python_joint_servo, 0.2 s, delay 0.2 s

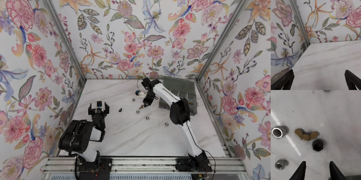R joints 31 142 132 -74 -4 -35, 429 -40 58, 4 11 -99, 90 -43 -1, 42. L joints -7 91 11 77 -23 12, 361 329 143, 96 29 -5, 27 -94 -23, 95. Camera -126 57 890, 64 0 -77, 0 -100 0
right.servo_j([0.539, 2.484, 2.303, -1.290, -0.073, -0.602])
right.gripper.move(0.042)
left.servo_j([-0.117, 1.596, 0.199, 1.345, -0.402, 0.210])
left.gripper.move(0.095)

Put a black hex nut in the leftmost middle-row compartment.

right.servo_j([0.538, 2.493, 2.159, -1.096, -0.102, -0.678])
right.gripper.move(0.043)
